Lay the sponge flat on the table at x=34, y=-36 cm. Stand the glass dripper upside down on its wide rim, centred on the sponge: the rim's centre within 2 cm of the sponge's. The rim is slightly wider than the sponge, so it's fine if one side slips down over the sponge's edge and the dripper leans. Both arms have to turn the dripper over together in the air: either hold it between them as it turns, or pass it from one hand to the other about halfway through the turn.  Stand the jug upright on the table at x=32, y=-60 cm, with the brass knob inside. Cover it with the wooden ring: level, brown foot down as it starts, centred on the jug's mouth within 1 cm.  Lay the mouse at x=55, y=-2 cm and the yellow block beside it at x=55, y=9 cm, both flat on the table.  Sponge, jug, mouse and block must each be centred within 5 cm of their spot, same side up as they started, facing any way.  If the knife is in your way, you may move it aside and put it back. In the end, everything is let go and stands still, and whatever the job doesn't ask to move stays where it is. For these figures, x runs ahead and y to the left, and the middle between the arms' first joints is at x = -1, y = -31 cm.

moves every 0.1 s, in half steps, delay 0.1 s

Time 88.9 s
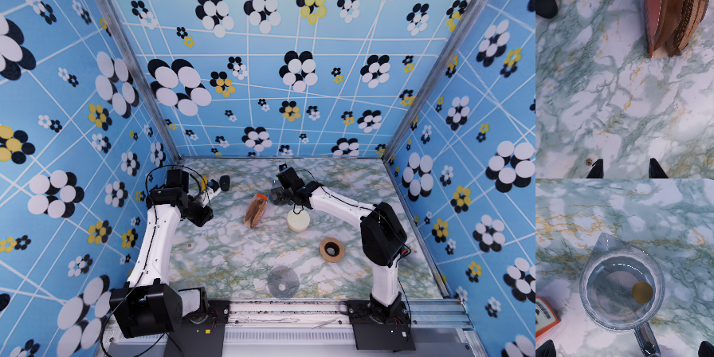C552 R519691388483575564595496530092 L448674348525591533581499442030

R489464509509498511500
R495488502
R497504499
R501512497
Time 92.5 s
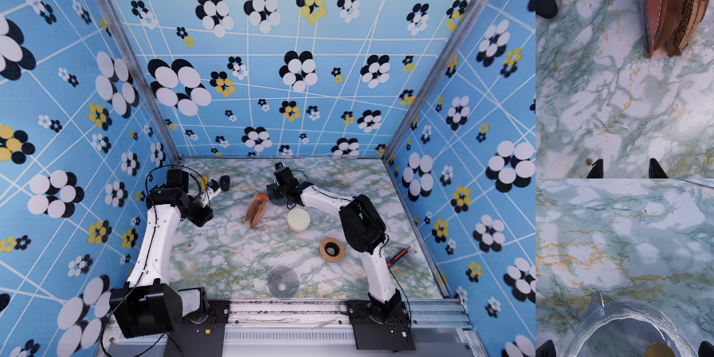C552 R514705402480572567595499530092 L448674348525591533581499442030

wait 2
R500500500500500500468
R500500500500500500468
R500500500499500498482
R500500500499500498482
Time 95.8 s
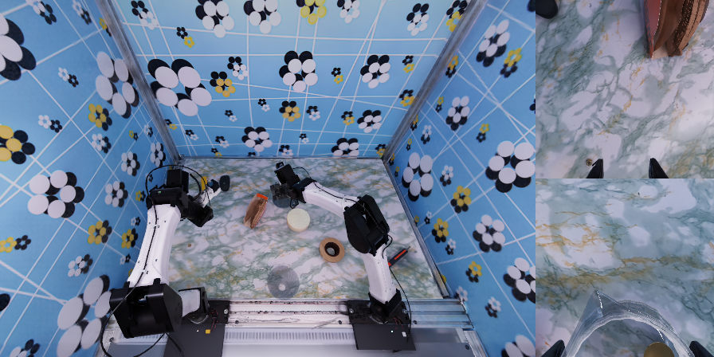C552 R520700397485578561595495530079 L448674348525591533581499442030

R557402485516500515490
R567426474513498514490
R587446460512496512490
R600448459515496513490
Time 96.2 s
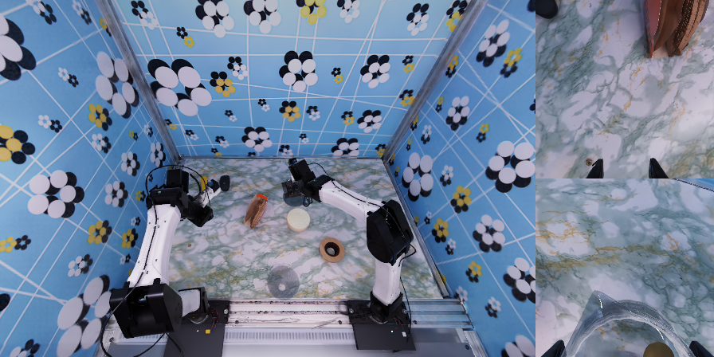C552 R535693390487579560596494528079 L448674348525591533581499442030

R605446461518494516490
R603442466524494518490
R591448474526492519490
R581458476525490517490
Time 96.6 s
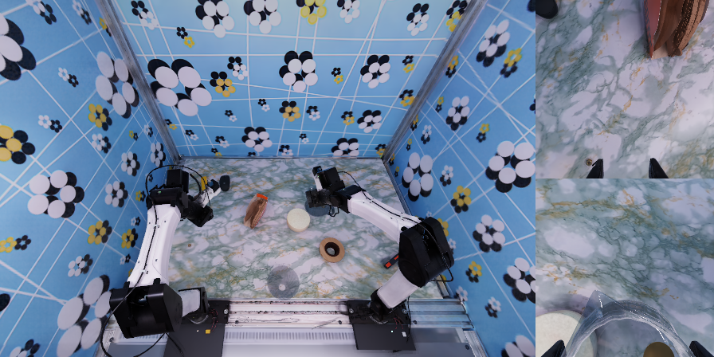C552 R559692378488580559596495526079 L448674348525591533581499442030

R569468484525490515490
R564476486524488513490
R557482489524488513490
R551486492523488512490
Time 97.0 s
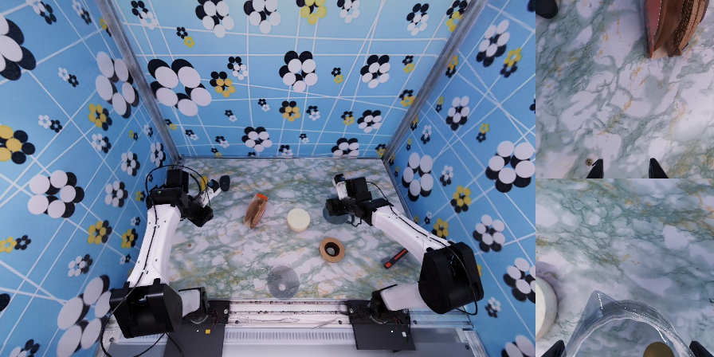C552 R576694370488580559597496524079 L448674348525591533581499442030

R552494494525486511490
R557502494525486511490
R547506498524486509490
R536506506526486508490
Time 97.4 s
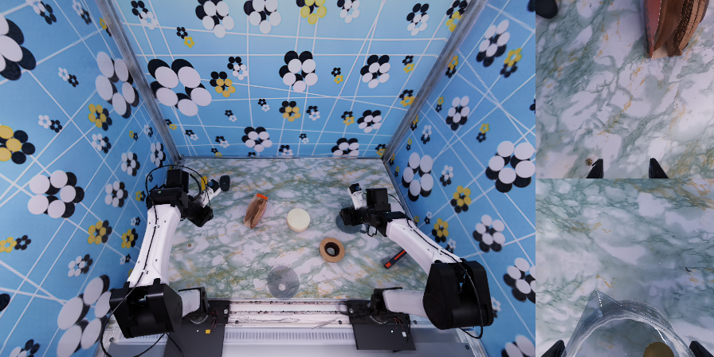C552 R590701362488581558597498523079 L448674348525591533581499442030

R507502521527484507490
R490502531528484509490
R483492539528486509490
R484494536523490507490
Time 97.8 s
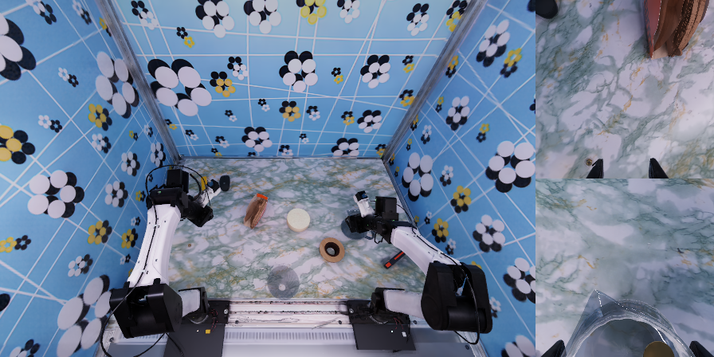C552 R592705361485578561596498526079 L448674348525591533581499442030

R486498531519492507490
R486502526516494506490
R487500524514494507490
R487500519512494508490
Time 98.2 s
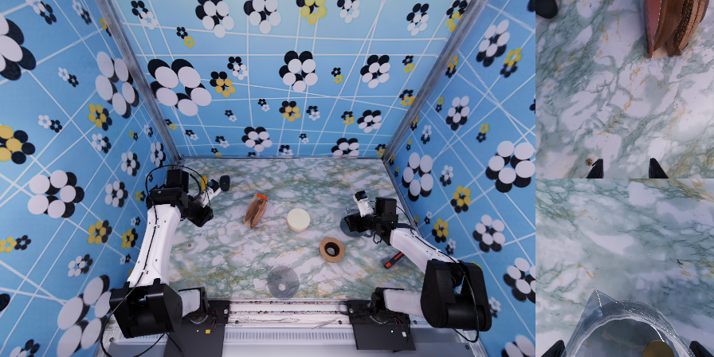C552 R592705363484576564596497527079 L448674348525591533581499442030

R489500518510494507490
R487500515510494507490
R487500515508494507515
R487500515508494507515
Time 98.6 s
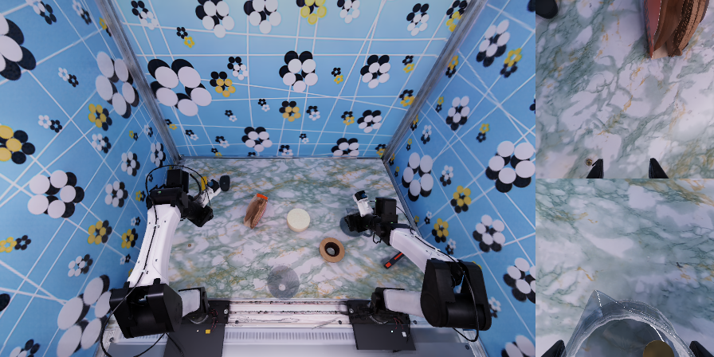C552 R592705363484575564596497528080 L448674348525591533581499442030

R489498514507496506513
R492494512508498503500
R495492509508498503500
R498494505
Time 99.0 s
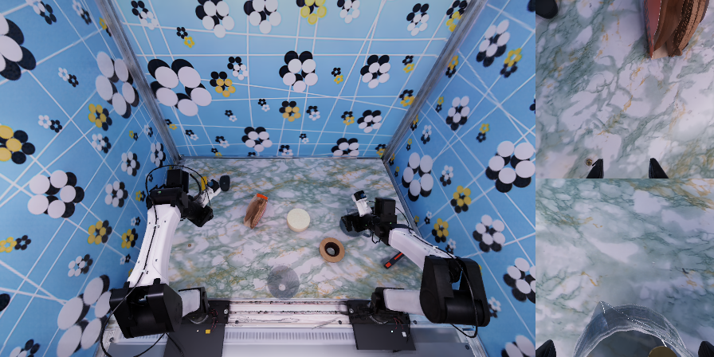C552 R591705365481573566596498529092 L448674348525591533581499442030

R499496503
hold
hold
hold
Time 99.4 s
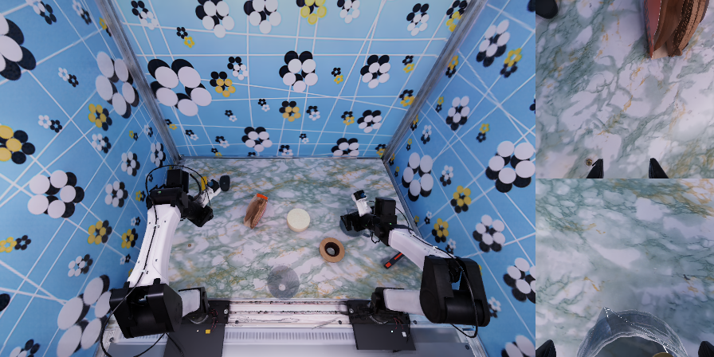C552 R590705365480572567595499530092 L448674348525591533581499442030

R504472494
R506444489
R496422477495502498500
R488408470495502498500
R457436434480504494487
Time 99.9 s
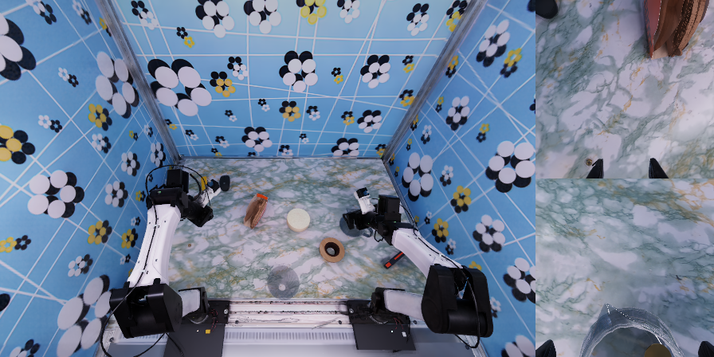C552 R590695364480570568596498529092 L448674348525591533581499442030

R431474397463506491487
R411502369448510488482
R420512359443520486488
R433528363443526482482
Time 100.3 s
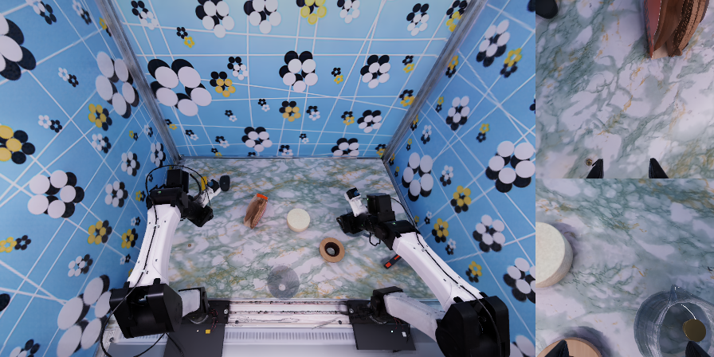C552 R573690349478581555593501536069 L448674348525591533581499442030

R446544368446530478488
R468560392452530478483
R480566412459530477488
R495552441472528482494
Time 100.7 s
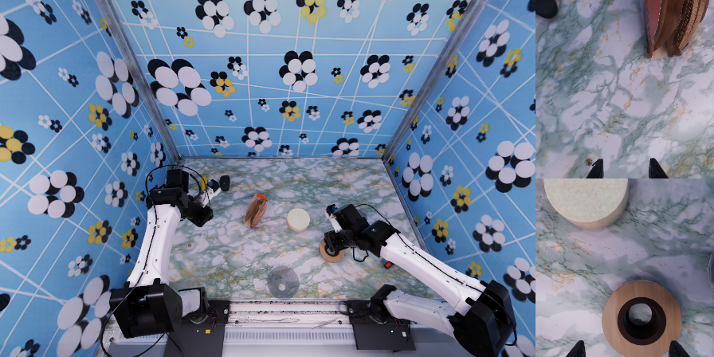C552 R560698331487593533595503531047 L448674348525591533581499442030

R498538457480522485500
R509522472490516487500
R514518478492512486500
R519512485494508487500
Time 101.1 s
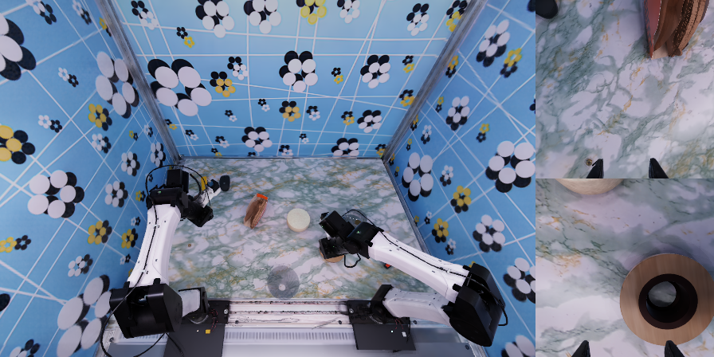C552 R557702327490596527597503524047 L448674348525591533581499442030

R523510487496506486500
R523508487496504486500
R523506487496502486500
R523506487498502486500
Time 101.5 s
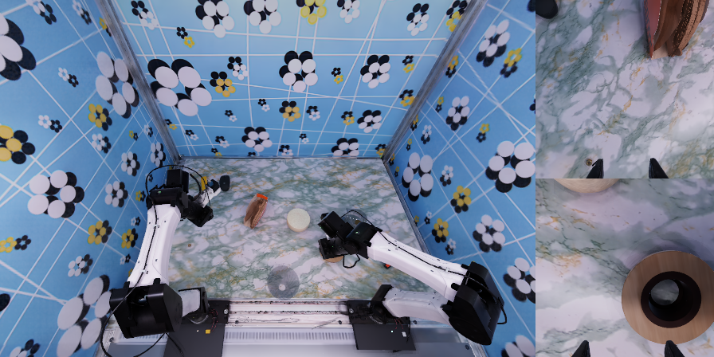C552 R557702327490596526597504522047 L448674348525591533581499442030

R521506488498502486500
R517506490497502488500
R515504493498500492500
R509502496
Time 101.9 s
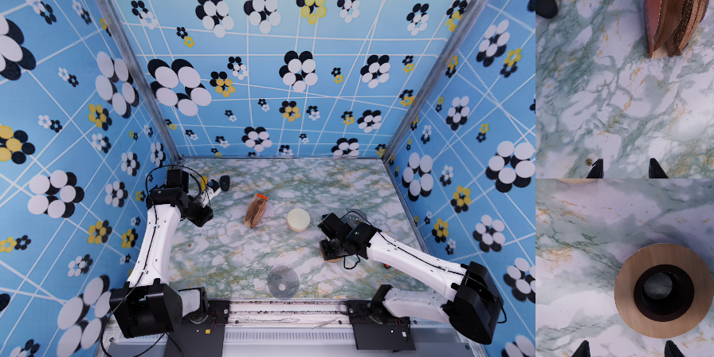C552 R559703325495597525598499522047 L448674348525591533581499442030

R504500498
hold
hold
hold
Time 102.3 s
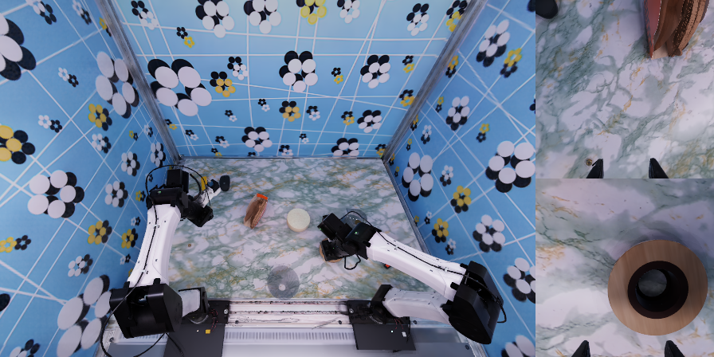C552 R560703325497597525598498521047 L448674348525591533581499442030

R492536517
R485572535500498504500
R483586539
R477578537503498507500
R471544533508496514500
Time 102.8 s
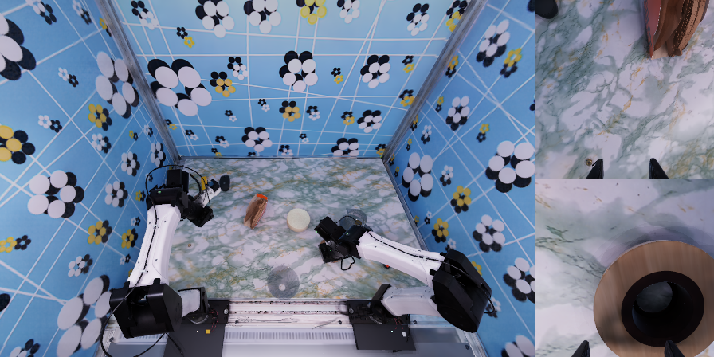C552 R561716326501598521597494522047 L448674348525591533581499442030

R473526528508496514500
R479516521508498512500
R482514515504498509500
R487510510502500508500
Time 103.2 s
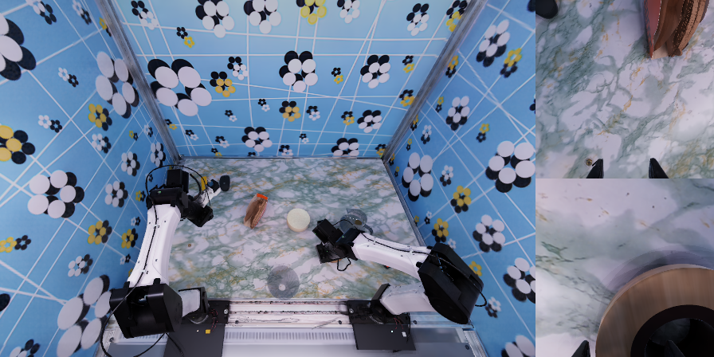C552 R559720328498597525597496523047 L448674348525591533581499442030

R489506509501500506500
R490504507501500506500
R492504506499500507500
R492504506
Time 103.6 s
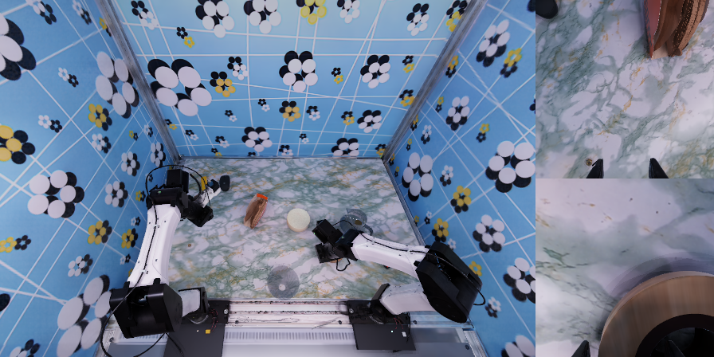C552 R558720329497597526597497523047 L448674348525591533581499442030

R492502506
R493502503
R495500502
R496500502
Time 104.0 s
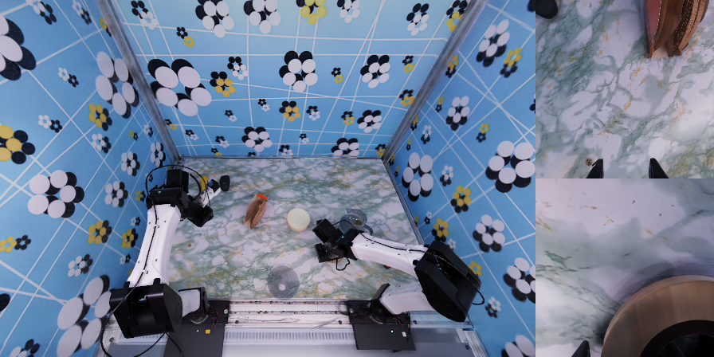C552 R557721329495597525597499523047 L448674348525591533581499442030

hold
hold
hold
hold
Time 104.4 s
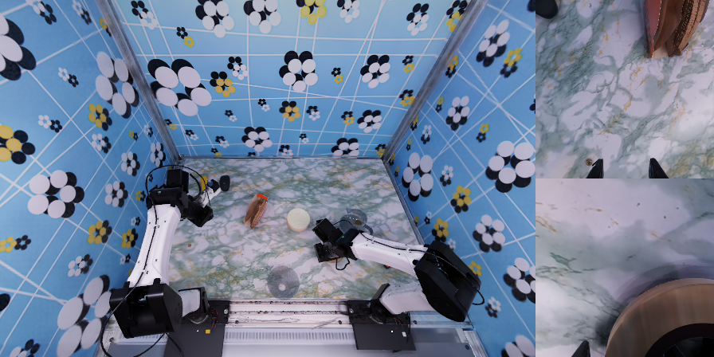C552 R557721330494597525597500523047 L448674348525591533581499442030

R500500500501500497468
R500500500501500497468
R500500500501500497483
R503500501499500498484
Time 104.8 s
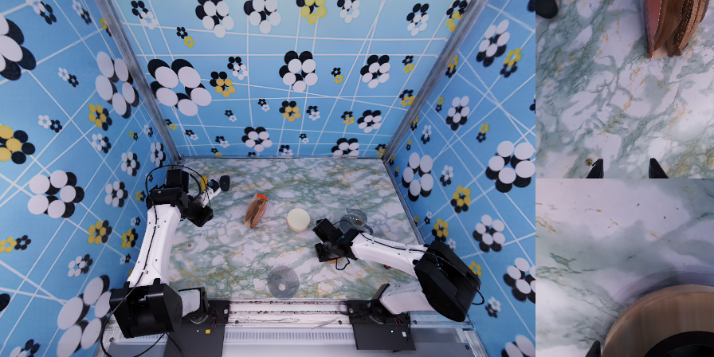C552 R557721330494597525597500523032 L448674348525591533581499442030

R503500501499500498484
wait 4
R505462502
R509424505
R520380515
R534352526506500504490
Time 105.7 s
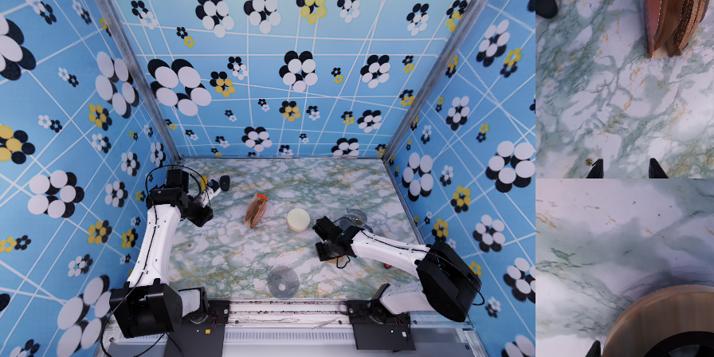C552 R558714331496597524597499523032 L448674348525591533581499442030

R557352529
R572366522
R586410529492494497490
R593446535492490497490
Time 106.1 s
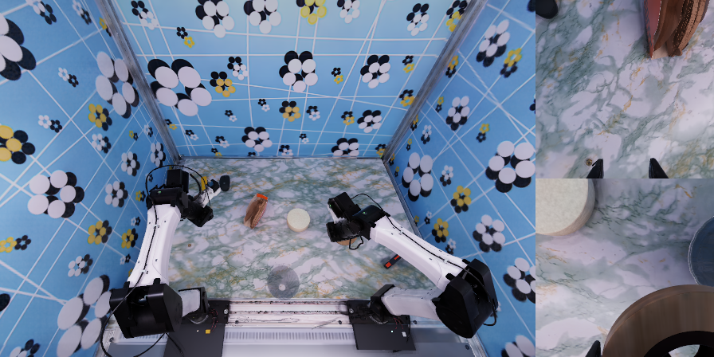C552 R568691341496596528598499518032 L448674348525591533581499442030

R587486535490488498490
R572508537493486499490
R544508535497484503490
R526500532504484505490
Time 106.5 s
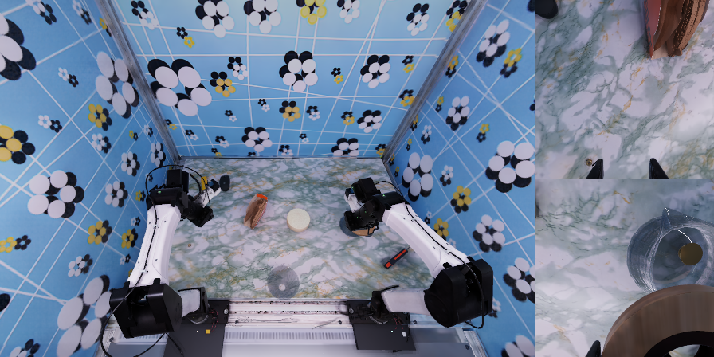C552 R584693346500598520598497517032 L448674348525591533581499442030

R508488532510488507490
R500484529512490508490
R493482523510494508490
R491482519510496507490
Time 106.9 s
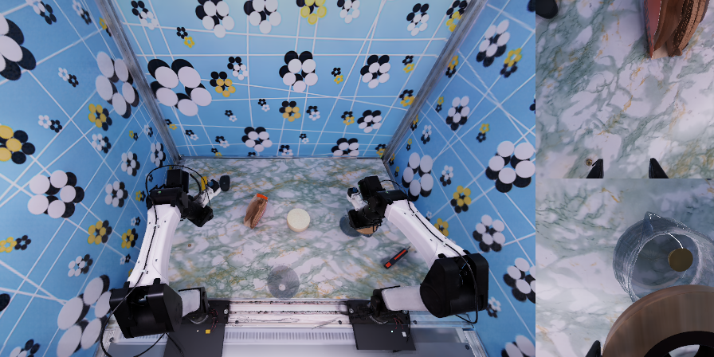C552 R586694348498598520598497522032 L448674348525591533581499442030

R490482518510496507490
R490482516510498507490
R490482516510498507490
R492484512509498505490
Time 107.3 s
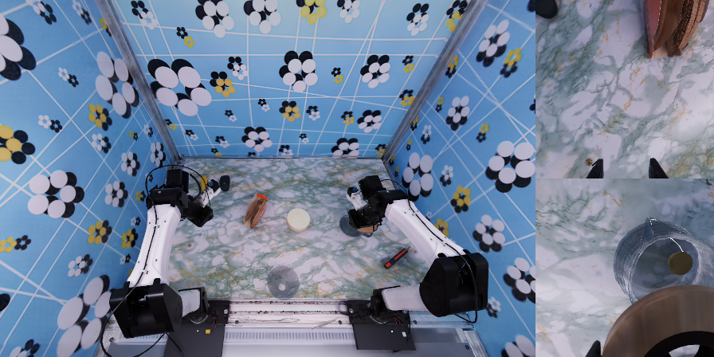C552 R586693349497598521597498523032 L448674348525591533581499442030

R495488509506500504490
R498492505
R499492503
R501494502
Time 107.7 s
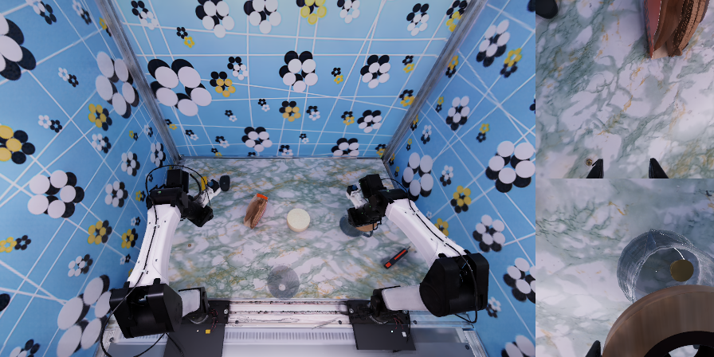C552 R585692350495597523597499523032 L448674348525591533581499442030

R500496500
hold
hold
hold
hold
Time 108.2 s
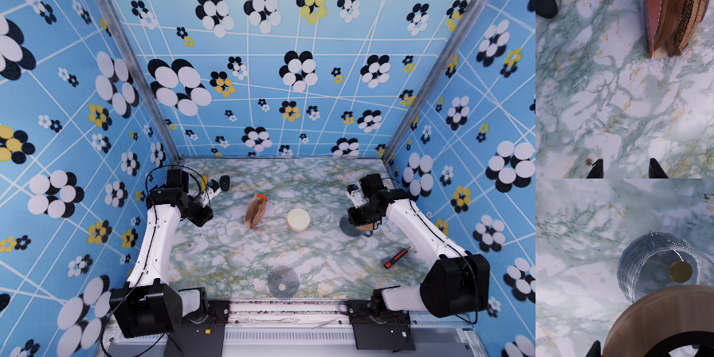C552 R585692350495597524597499523032 L448674348525591533581499442030

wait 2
R498506521
R498510538
R498512543
R499522536
R501528526
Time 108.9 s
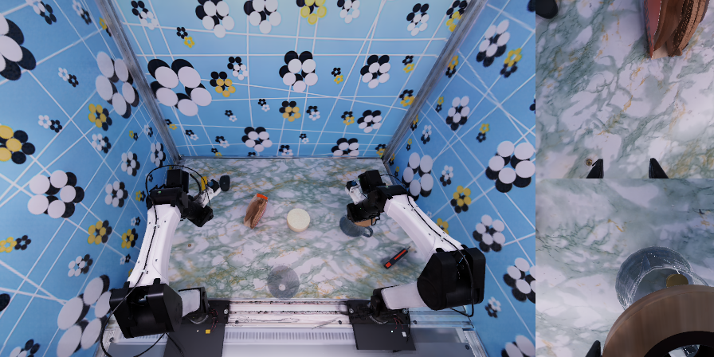C552 R584692355495597525597499523032 L448674348525591533581499442030

R499530518
R500534513
R500528509
R501532502
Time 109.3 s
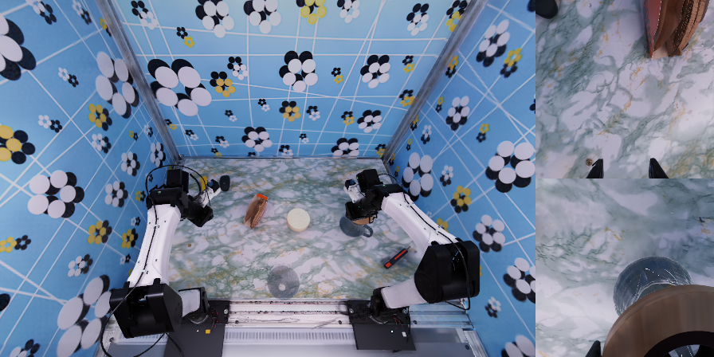C552 R584693358495596527597499523032 L448674348525591533581499442030

R501538497494500501490
R502544495491500500490
R502546495491500500490
R500544496491500500490
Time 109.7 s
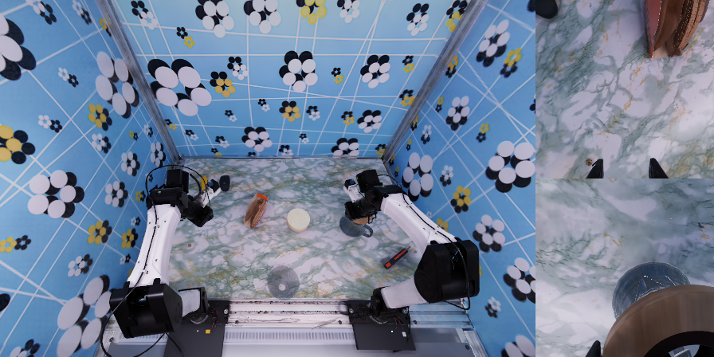C552 R584695359495596528597499523032 L448674348525591533581499442030

R499542494493500499490
R499538494493500499490
R501534493491500500490
R501530493491500500490
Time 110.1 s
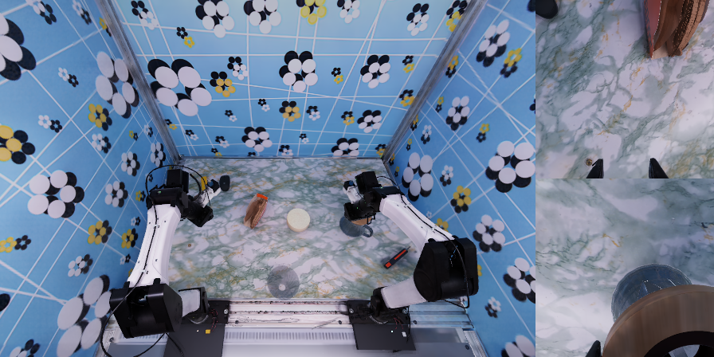C552 R584697359495596528597499523032 L448674348525591533581499442030

R500528491491500500490
R500528491491498500490
R500528491491500500490
R500524491493500499490
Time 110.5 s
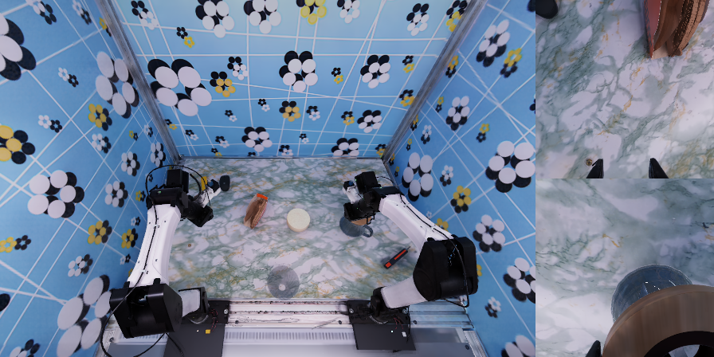C552 R584698359495596527597499523032 L448674348525591533581499442030

R501516493
R501506497
hold
hold
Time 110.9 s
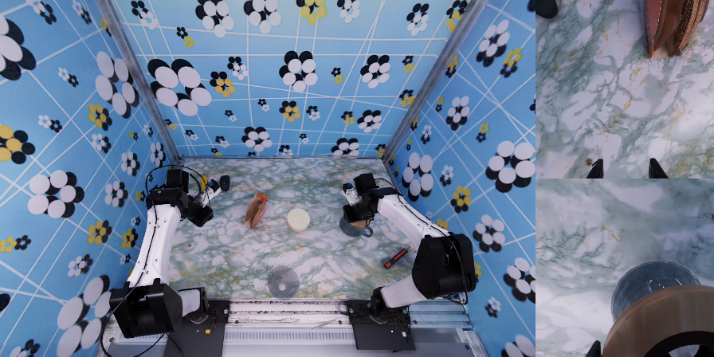C552 R584700358495597525597499523032 L448674348525591533581499442030

hold
hold
R499500498498500501514
R499500498500500500513
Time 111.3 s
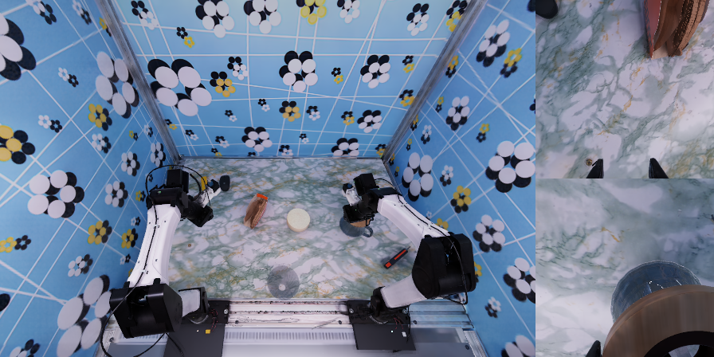C552 R584700358495597525597499523033 L448674348525591533581499442030

R500500500500500500510
hold
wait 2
R501480497498500501505 L532510468503512507500
R502462499498500501505 L565520435506522517500
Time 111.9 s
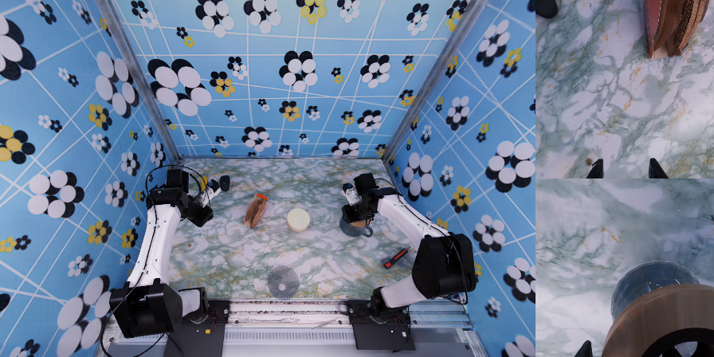C552 R584700358495597525597499523045 L449674348525591533581499441030

R497438499508496503500 L587526407508530523500
R494422501517492508500 L586520405513528525500
R485408491533484514510 L569522420513520525500
R476390491550476519510 L559526431511514524500
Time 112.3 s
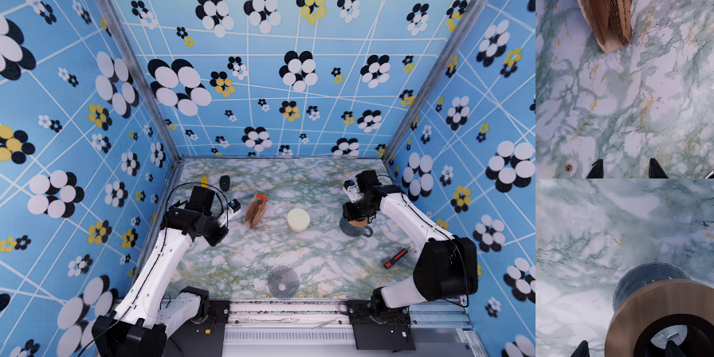C552 R584693359492595529597501524052 L467678330523592531562510422030

R468384493561470523516 L552526441511508524500
R465390496564466524511 L551524444513506523500
R465404505558466522516 L551522444514504522500
R465414510555468519511 L551522444514504520500
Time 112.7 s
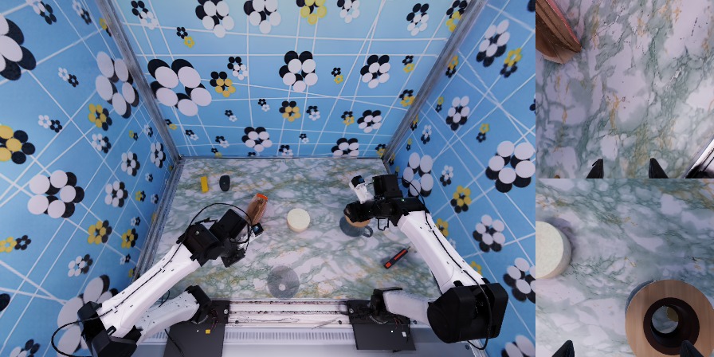C552 R581677356477581553593503536072 L479682317519593531545519413030

R469430510544474515506 L554526440514504522500
R474440510539478513500 L558530434514506526500
R481450511528484509500 L563528427517508527500
R484460509523488507500 L572522427518510525500
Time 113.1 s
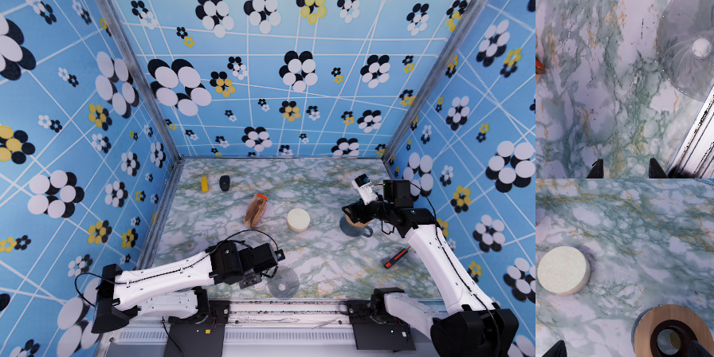C552 R578671357467571562589503545078 L492689302510594531527528408030

R489466509520492504500 L581512428520512519500
R493470508517494503500 L585510426522516519500
R494474505514496502500 L572510436519516518500
R495474504512496501500 L559508447519514518500
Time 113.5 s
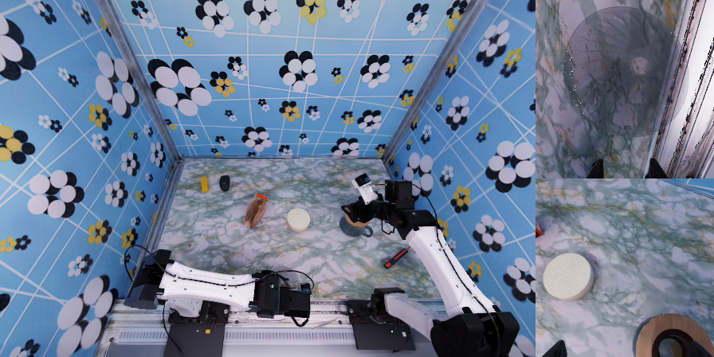C552 R577670357464569564588502547078 L508693286505593536509535407030

R495476504512496501500 L537502470517508514500
R495478504510496502500 L525498482514506511500
R498484505507498501500 L508494494513502509500
R499490503 L499494503512500508500
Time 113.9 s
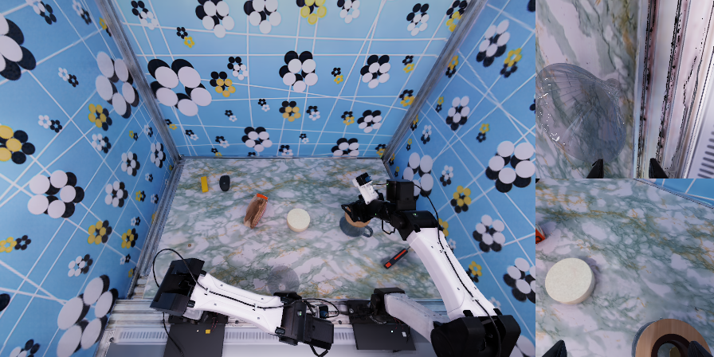C552 R576668358463566566588501548078 L515695280503592538502538408030

R499494503 L493492508511500506500
R501496502 L490492511511498506500
L490492511511498506500
L490492511510498507500
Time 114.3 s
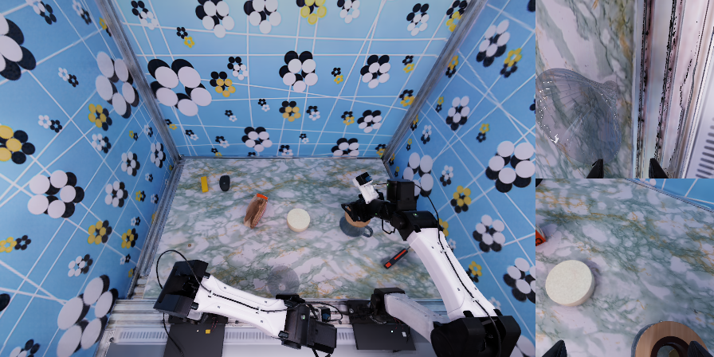C552 R576667358463565566587501549078 L515695280502592539501539408030

L492494510509498505500
L493494510508498503500
L494496507505498502500
L497498503
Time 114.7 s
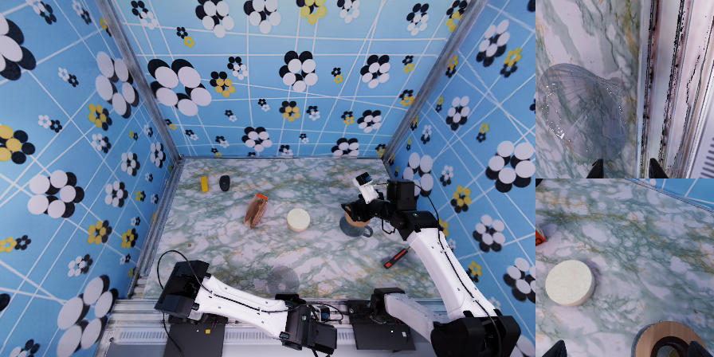C552 R576667358463565566587501549078 L514694281500591542501542409030

hold
hold
hold
hold
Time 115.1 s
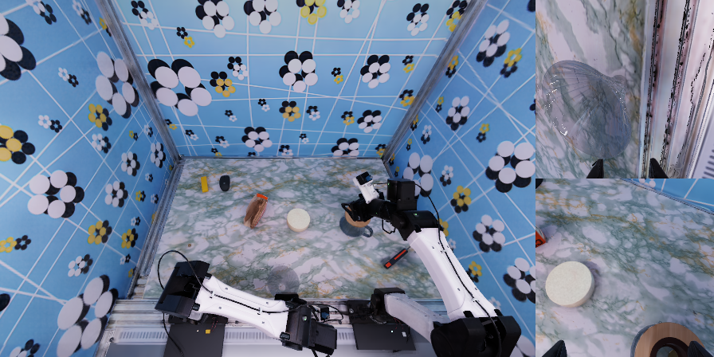C552 R576667358463565566587501549078 L514694281500590543501543410030

hold
L502532514501502502500
L503566530
L500576533
L502570532
L512544521
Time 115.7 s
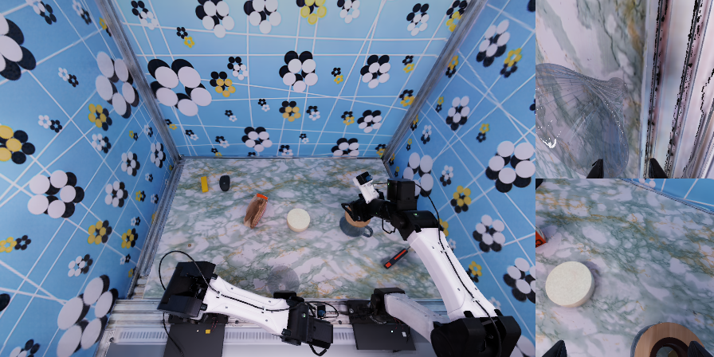C552 R576667358463565566587501549078 L513703285497590543501543410030

L512530517500504496500
L508520512
L501516511
L497512508
